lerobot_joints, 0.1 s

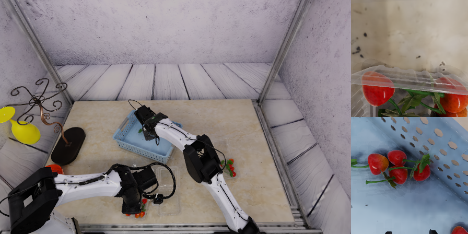R joints 42 141 125 -49 15 17, 469 39 66, 51 5 -86, 31 -94 13, 28. L joints -58 91 49 -49 0 31, 129 101 23, -2 1 -100, -100 -2 2, 31. Camera -131 -67 874, 66 0 -75, 0 -100 -1
{"right_j1.pos": 42.2, "right_j2.pos": 141.3, "right_j3.pos": 124.9, "right_j4.pos": -48.7, "right_j5.pos": 15.5, "right_j6.pos": 16.9, "right_grip.pos": 33, "left_j1.pos": -57.5, "left_j2.pos": 90.6, "left_j3.pos": 48.7, "left_j4.pos": -49.3, "left_j5.pos": 0.4, "left_j6.pos": 30.9, "left_grip.pos": 35}

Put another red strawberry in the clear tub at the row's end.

{"right_j1.pos": 41.5, "right_j2.pos": 138.0, "right_j3.pos": 121.7, "right_j4.pos": -44.2, "right_j5.pos": 11.1, "right_j6.pos": 1.5, "right_grip.pos": 32, "left_j1.pos": -56.8, "left_j2.pos": 88.4, "left_j3.pos": 54.0, "left_j4.pos": -57.1, "left_j5.pos": 0.3, "left_j6.pos": 31.0, "left_grip.pos": 37}
